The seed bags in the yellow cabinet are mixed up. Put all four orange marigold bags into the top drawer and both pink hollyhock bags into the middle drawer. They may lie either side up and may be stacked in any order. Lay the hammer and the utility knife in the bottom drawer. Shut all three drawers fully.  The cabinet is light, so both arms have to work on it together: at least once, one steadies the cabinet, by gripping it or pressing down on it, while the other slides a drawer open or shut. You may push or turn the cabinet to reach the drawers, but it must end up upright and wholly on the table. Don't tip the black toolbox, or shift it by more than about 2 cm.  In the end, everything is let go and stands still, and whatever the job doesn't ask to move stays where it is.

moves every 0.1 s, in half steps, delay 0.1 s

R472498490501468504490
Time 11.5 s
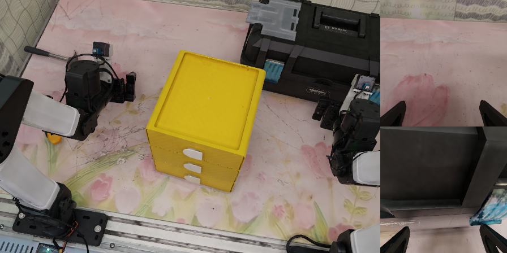C562 R601667360533537587594494466093 L455671384517545588598497482093

R442496481499434508490
R437490464502418510483
R435478460506414511488
R431480463507424507481
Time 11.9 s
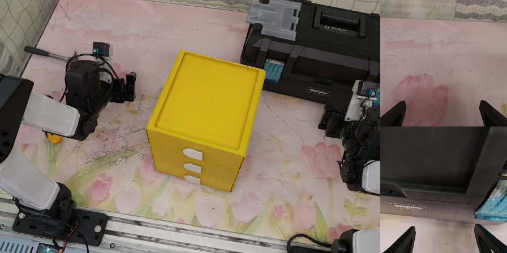C562 R599667357513539591599497487076 L455671384517545588598497482093

R427484461505434505487
R394494460505438503476
R368498461505440503482
R352502459502442502474
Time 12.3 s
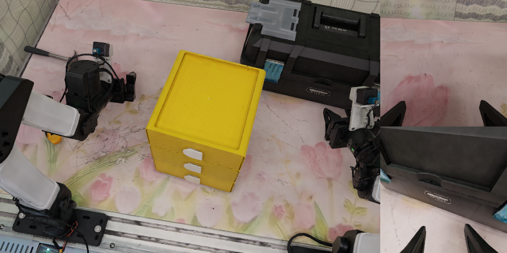C562 R590665352485537592599500516048 L455671384517545588598497482093

R344500460504442501483
R352492463508446501475
R358494464508448501483
R375486476515450504487
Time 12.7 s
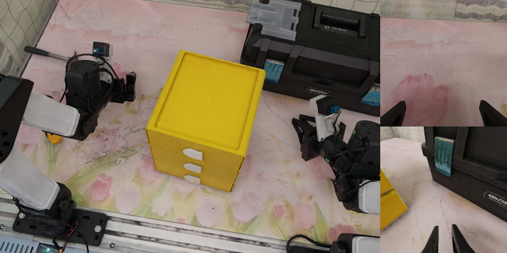C562 R565667346457537583589501545015 L455671384517545588598497482093

R390482485517452505500
R411490500515458508493
R421488513516460510500
R434480529515468508500
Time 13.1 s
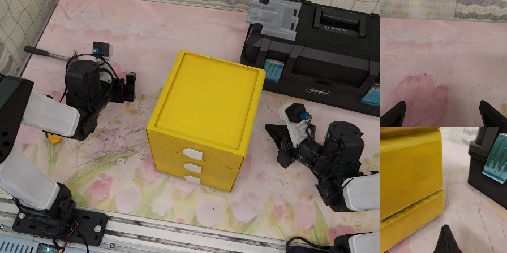C562 R549670342438536570576504565000 L455671384517545588598497482093

R440474532515472506500
R442472528513466506500
R445482523509458505500
R447492521505456503500
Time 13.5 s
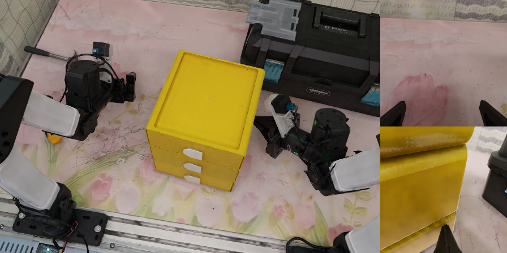C562 R541669348429531563567503574000 L455671384517545588598497482093

R444492517503452504500
R446490519503456504500
R447490523503458504500
R459494509501468504500
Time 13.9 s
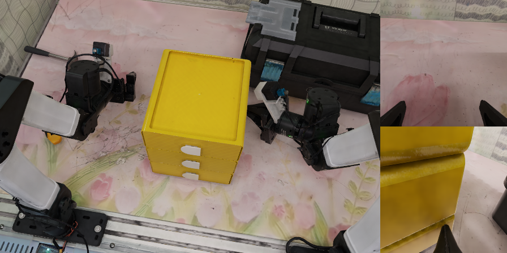C562 R535668354420530553555501583000 L455671384517545588598497482093

R471496495500478502500
R479498481498484502500
R481498481498486502500
R481498481498486502500
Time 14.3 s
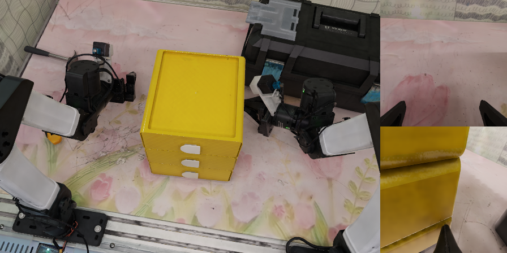C562 R533667357417529547549500587000 L455671384517545588598497482093

R481498481498486502500
R481498483499486504500
R483496484499488504500
R486496488499490504500
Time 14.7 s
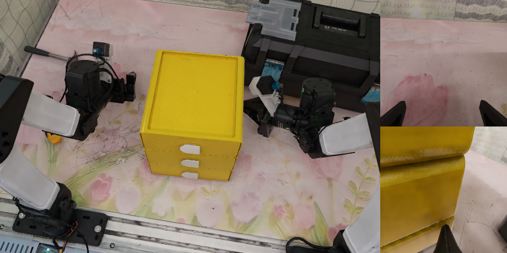C562 R532668356416529545547500588000 L455671384517545588598497482093

R489498492498492502500
R491498493
R493498495
hold
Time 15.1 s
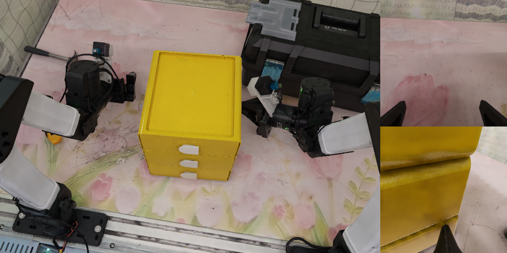C562 R531667355414529541544501590000 L455671384517545588598497482093

hold
hold
hold
R522502472498498500514
R541502443494494499509
